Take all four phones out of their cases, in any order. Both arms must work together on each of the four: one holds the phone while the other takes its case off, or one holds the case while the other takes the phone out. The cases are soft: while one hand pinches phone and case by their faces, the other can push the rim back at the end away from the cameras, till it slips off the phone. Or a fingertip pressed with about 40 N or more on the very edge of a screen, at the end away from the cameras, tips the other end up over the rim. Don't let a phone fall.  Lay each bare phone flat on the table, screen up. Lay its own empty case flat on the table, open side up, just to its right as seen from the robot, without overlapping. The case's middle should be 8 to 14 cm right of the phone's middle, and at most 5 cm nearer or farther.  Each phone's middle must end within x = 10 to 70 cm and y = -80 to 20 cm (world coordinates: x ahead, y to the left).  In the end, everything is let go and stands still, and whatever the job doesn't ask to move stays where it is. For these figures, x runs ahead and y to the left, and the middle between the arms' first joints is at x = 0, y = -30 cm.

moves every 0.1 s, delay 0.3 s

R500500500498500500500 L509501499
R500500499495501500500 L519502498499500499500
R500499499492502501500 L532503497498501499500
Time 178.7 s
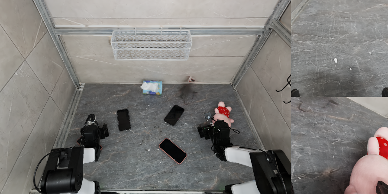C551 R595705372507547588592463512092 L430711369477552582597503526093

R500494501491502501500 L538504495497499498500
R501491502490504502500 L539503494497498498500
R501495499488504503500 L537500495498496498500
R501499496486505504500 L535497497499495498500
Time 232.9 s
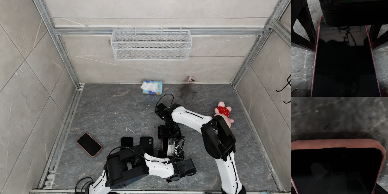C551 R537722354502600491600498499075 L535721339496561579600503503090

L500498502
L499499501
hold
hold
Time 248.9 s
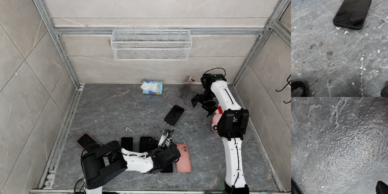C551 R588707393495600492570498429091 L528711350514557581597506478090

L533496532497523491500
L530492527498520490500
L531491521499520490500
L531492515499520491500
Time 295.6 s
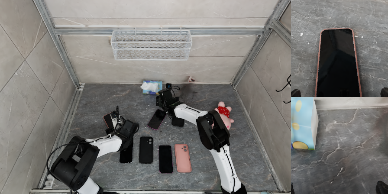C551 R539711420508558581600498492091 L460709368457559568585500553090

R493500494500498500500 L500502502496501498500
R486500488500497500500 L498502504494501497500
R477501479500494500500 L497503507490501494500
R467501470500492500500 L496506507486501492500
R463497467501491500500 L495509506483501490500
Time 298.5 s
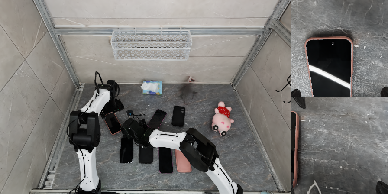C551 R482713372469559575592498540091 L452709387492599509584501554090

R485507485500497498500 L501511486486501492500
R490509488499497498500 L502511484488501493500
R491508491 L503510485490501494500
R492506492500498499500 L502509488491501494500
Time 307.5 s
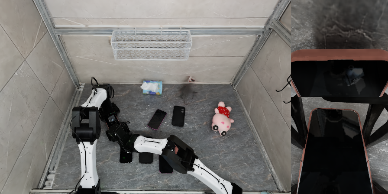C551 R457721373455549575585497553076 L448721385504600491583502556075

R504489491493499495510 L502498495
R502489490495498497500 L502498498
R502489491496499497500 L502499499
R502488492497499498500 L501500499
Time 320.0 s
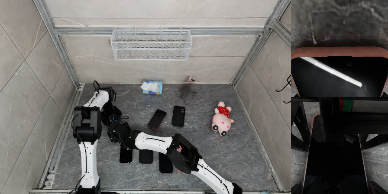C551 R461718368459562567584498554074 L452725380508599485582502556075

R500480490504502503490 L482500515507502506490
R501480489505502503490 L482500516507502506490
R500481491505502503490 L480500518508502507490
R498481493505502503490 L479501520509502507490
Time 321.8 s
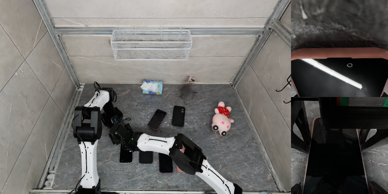C551 R463717365459562567584498554074 L454724377512597481583501556075

R486504514504501503490 L486505516507501507490
R487505512503501503490 L489505512506501506490
R487506512503500503490 L491505511505501505490
R488506510503500502490 L492505509504501505490
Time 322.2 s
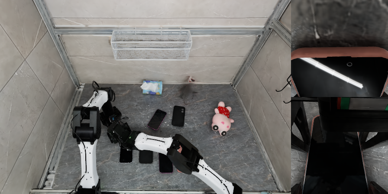C551 R461718367459562567584498554074 L452724379510598484583501556075

R490505508503500502490 L494504506503501504490
R491505506503500502490 L495504504502500503490
R492504505503500502490 L495504504502500503490
R492505505503500502490 L495504504502500503490
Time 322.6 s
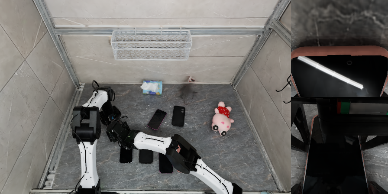C551 R459718369459561568585498553074 L451725381507599487583501555075

R492504505503500502519 L495504504502500503490
R492504505503500502519 L496504503
R495503503502500502515 L498503501
R501512500 L498503501
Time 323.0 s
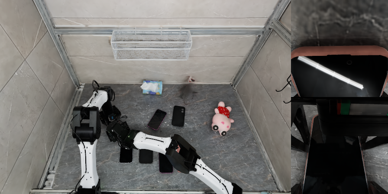C551 R459718369459561568585498553074 L450725382507599488583501555075

R506522498498501495500 L498503501
R507523497497501495500 L498503501
R508517497498501495500 L498503501
R507508498498501497500 L498503501
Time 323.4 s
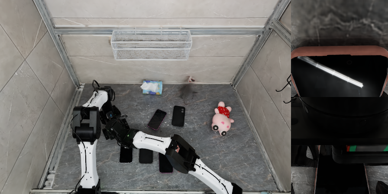C551 R455714371455555570584501554091 L450725382506599488584502555075

R506501497 L498503501
R505496497 L498503501
R504495497 L498503501
R504493498 L498503501
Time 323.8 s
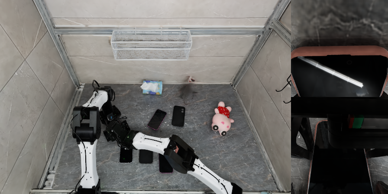C551 R456719371457557569585499553091 L450725382506599488584502555075

R503492499 L498503500
R503491499 L498503501
R502490499 L498503501
R502491499 L498503501
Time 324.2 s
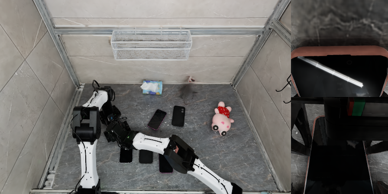C551 R457720371458558569585498553091 L450725382506599488584502555075

R502490499 L498503501
R501489500 L498503501
R501489500 L498503500
R500490500 L498503501
R499490501 L498503501
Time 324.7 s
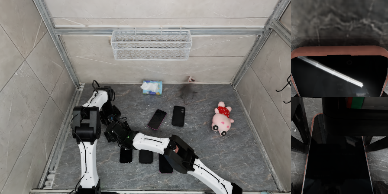C551 R458721370458559569585498553091 L450725382506599488584502555075

R498491501 L498503501
R498494501 L498503501
R498497500 L498503501
R499498501 L498503501
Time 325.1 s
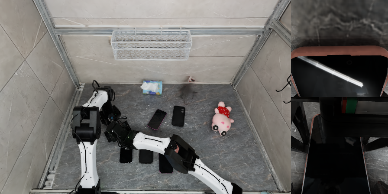C551 R458719370459560569585498553091 L450725382506599488584502555075

L498503501
L498503500
L498503500
R499499500 L498503501
R499499500 L498503501
L498503500
L498503501
L498503500
L498503500
L498503500
L498503500
L498503500
L498503500
R499499501 L498503500
R499498500 L498503501
L498503501
L498503500
L498503500
L498503500
L498503500
L498503500
L498503500
L498503500
L498503500
L498503500
L498503500
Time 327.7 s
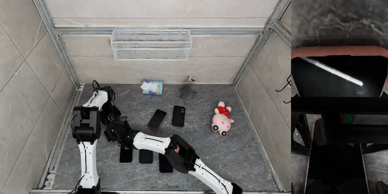C551 R458718370458559569585498553091 L450725382506599489584502555075

L498503500
L498503500
L498503500
L498503500
L498503500
L498503500
L498503500
R501501500500500499466 L498502500
R501501500500500499466 L498503500
R500501500500500500481 L498503501
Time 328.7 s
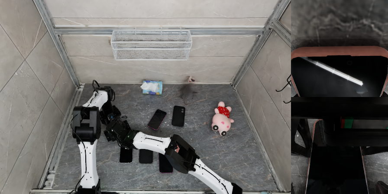C551 R458718371458559569585499553091 L450725382506599489584502555075

R500501500500499500487 L498503500
R500501500500499500487 L498503500
R500501500500499500487 L498503500
R499499498 L498502500
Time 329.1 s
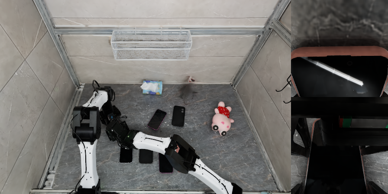C551 R458718371458559569585498553071 L450725382505599489584502555075

R500498498499499500490 L499501500
R502494495 L499500500
R504490492 L500498500
R506486488 L500498500
R508483487 L500498500
R507483487501501502490 L499498500
R504483491502501503490 L499498500
R502483493503501504490 L499498500
R501483495504502505490 L499498500
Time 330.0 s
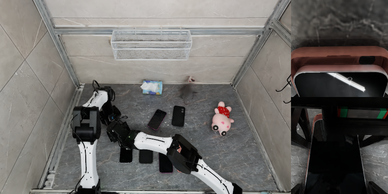C551 R460716368459561568584497554071 L450725382505599489584502555075

R502482496504502505490 L499498500
R500480496505502506490 L498498500
R500479497505502506490 L499498500
R498480499505502507490 L499498500
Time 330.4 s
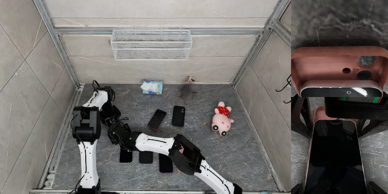C551 R462716364460563567584496554071 L450725382505599489584502555075

R497481500504502507490 L499498500
R496482502504502507490 L499498500
R496482502504502506490 L499498500
R496483502504502506490 L499498500
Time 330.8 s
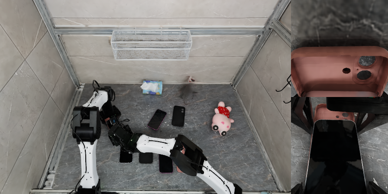C551 R464715362460562567584496554071 L450725382505599489583502555075

R496483502504502506490 L498498500
R496483502504502506490 L498498500
R496483502504502506490 L499498500
R496484502503501505490 L499498500
R497488502503501504490 L499498500
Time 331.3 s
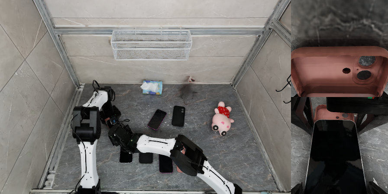C551 R464715362460562568584496554071 L450725382505599489583502555075

R499494502 L499498500
L499498500
R501504500 L499498500
R501505499 L499498500
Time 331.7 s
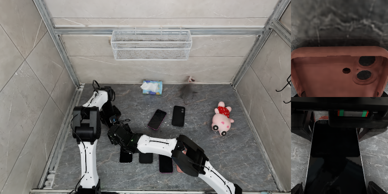C551 R463711362458558570585498553071 L450725382505599489583502555075

R501505500 L499498500
R501505500 L499498500
R500504500 L499498500
R500504500 L499498500
R500504499 L500498500
R500504499 L500498500
R500504500 L499498500
R500504500 L499498500
R500504500 L499498500
R500503500 L499498500
R500503499 L499498500
R500503500 L499498500
R500503500 L499498500
R500503500 L499498500
R500502500 L500498500
R500502500 L500498500
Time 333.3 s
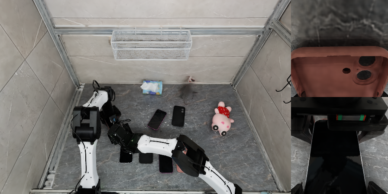C551 R463710363457556571585498553071 L450725382505599489583502555075

R504499493501500501490 L499498500
R508497486 L499498500
R515489475503500502490 L499498500
R519472469505500505490 L499498500
R515455472507501509490 L499498500
R511441479507502510490 L502492502501501500490
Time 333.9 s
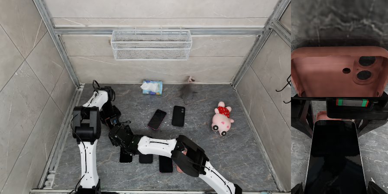C551 R465714360459559570585496553071 L450725382505599489583502555075

R508437485506503511490 L504487504502500499490
R510443489505503509490 L505484506503500499490
R512454491504503506490 L513475513505496497490
R512466493502503503490 L523466519507493496490
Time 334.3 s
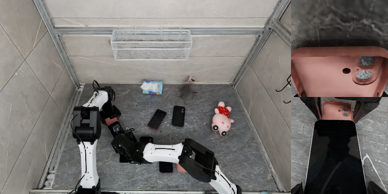C551 R470708350457557570583495555071 L450725382505599489583502555075

R511481495 L524467516506494495490
R510490497 L534478513502490494490
R508493498 L540489510498486494490
R507492499 L534493508497487494490
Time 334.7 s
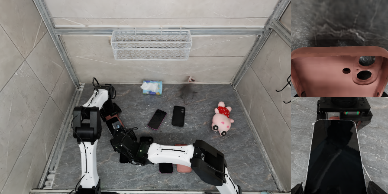C551 R470695347454551572584499555071 L451721387504600495581500559075

R506490499 L529504504496489494490
R506490499 L521511498495491495490
R505490499 L512515495494493497490
R504492500 L505516494494495498490
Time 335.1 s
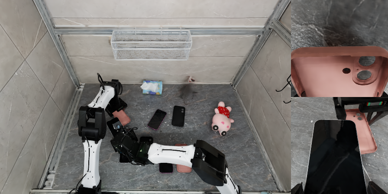C551 R471695347455552572584498554071 L459718392505600499575497566075

R501495500 L503510495495497498490
L503504495496498498490
R500503500 L503501495497499498514
R500503500 L503501496497500498511
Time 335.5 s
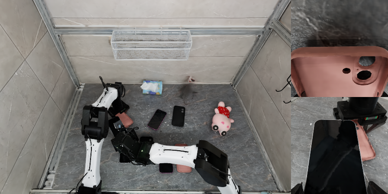C551 R473693347455551573585498553071 L462724391505600494569501572075

R500503500 L503501496497500498509
L504501496497501497500
L505499496498501497500
L505498496498501497500
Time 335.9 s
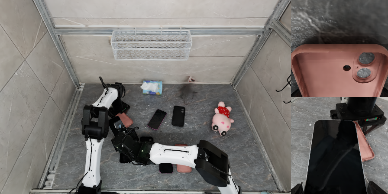C551 R473692347455551574585498553071 L462725391504600493568502573085

L504493497498501497500
L502488498498500498500
L499475501
L497464502
L486463495502503501507
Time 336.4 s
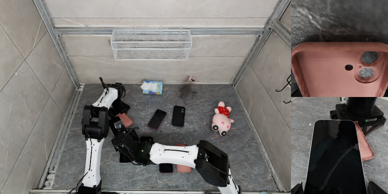C551 R473693347456551574585498553071 L462724390505600491568503573085

L475466485503506504507
L476477482502506504505
L469473484507507505500
L465473487512509506500
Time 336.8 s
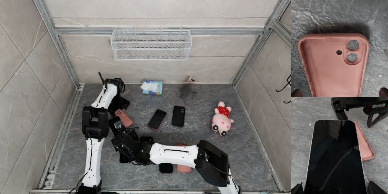C551 R473693347456551574585498553071 L462717393505600493568501573087

L459476483514511508500
L466478494514509507500
L466479498516510507500
L465482498516511508500
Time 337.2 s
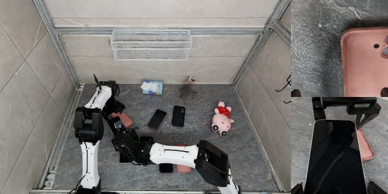C551 R473693347456551574585498553071 L453714382501600491572506569090

L459484488515512509500
L465481496515510508500
R498501501 L465479498517511508500
R497502502 L464480497517512508500
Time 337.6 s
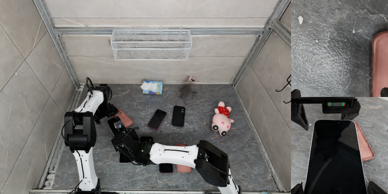C551 R473692347455551574585498553071 L443712377496600499577504563090

R496503503 L459482490517513509500
R496503503 L465482496515510508500
R488507509500497500490 L466481498517511508500
R480511515500495500490 L465481498517512508500
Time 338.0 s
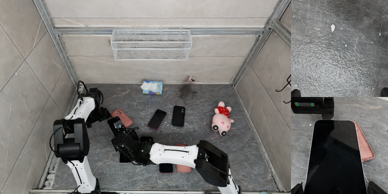C551 R473692347455551574585499553071 L433710371492599508582503557090

R472514520500493500490 L459482491517513509500
R477511517500494500490 L468481497516510507500
R474511520500493500490 L476481503515511507500
R469511522500492500490 L481483505514511506500
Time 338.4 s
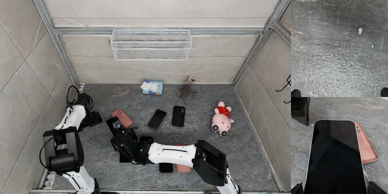C551 R470694348454551573584499554071 L422708365488598517586502551090

R461513527500491501490 L480485502514510505500
R472513521500492500490 L482485502513507505500
R474517520500491498490 L488484507511506505500
R472518520500490498490 L495485511510505504500
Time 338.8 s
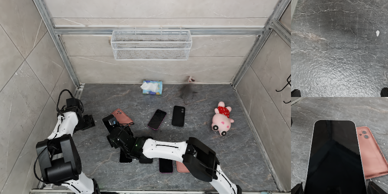C551 R463698355450551570582499558071 L414707362486596525589501545090

R464517525500489499490 L497487511509504503500
R474516518499491498490 L497487510508503503500
R478524517498492497490 L497487509508502503500
R478529516498491496490 L496487508508502503500
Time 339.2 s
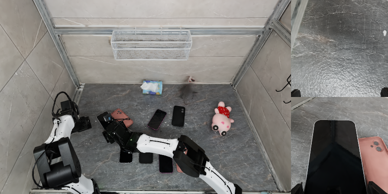C551 R454702363446549568578500563071 L411706360486595528591501542090

R478525513499492497490 L497489507507501503500
R486531509498493496490 L497492505505501502500
R493535505498494495490 L498497503
R494528503498495497490
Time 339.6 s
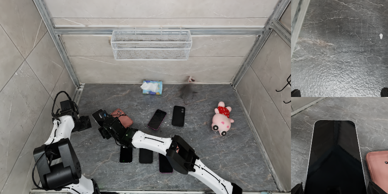C551 R446707370441548565574501567071 L411704362485593532591501540090

R495521502499496498490
R496512501499497499490
R496503501
R496499501
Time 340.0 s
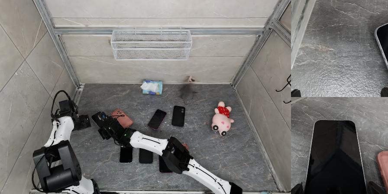C551 R444716372441551562572499569071 L411703363484592536592500540090

R497499501
R498502501
R498502501
R498505501
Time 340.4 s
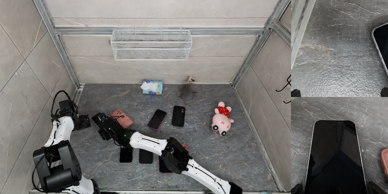C551 R444717372441551562572499570071 L411703363484592536592500540090

R499508501499498498490
R500514500498499497490
R501518500497499496490
R502517499497500496490
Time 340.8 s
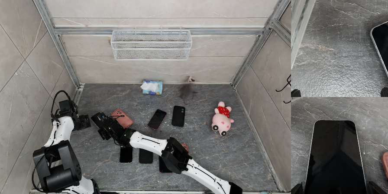C551 R443717372439551561571500571071 L411703363484592536592500540090

R503514499497500496490
R503507499497500497514
R503505499498500498513
R504500498498500498510
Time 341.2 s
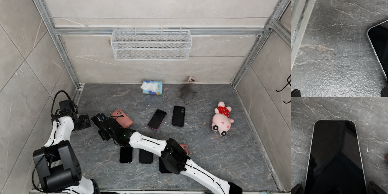C551 R442720372440553560570499571071 L411703363484592536592500540090

R507499496497500497500
R508494494497500496500
R509490494497500496500
R508482494498500497500
